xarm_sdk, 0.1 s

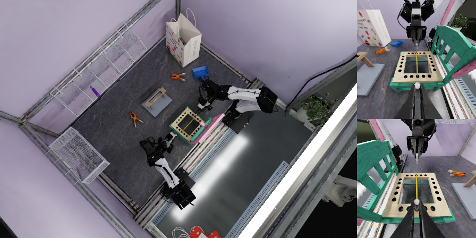R 171 -93 152, 1 95 -31, 100 -2 -1, 9. L 175 107 169, -4 -95 -32, -100 3 1, 9. Camera -11 290 1498, 18 -20 -96, -74 -67 0
right.set_servo_cartesian([170.6, -92.8, 151.7, -177.4, -71.6, 86.5])
right.set_gripper_position(82)
left.set_servo_cartesian([175.0, 107.0, 168.8, 177.9, -71.4, -90.0])
left.set_gripper_position(82)

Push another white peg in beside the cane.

right.set_servo_cartesian([170.6, -92.8, 151.7, -177.1, -71.7, 86.1])
right.set_gripper_position(0)
left.set_servo_cartesian([174.7, 107.0, 170.1, 177.7, -71.2, -89.7])
left.set_gripper_position(0)
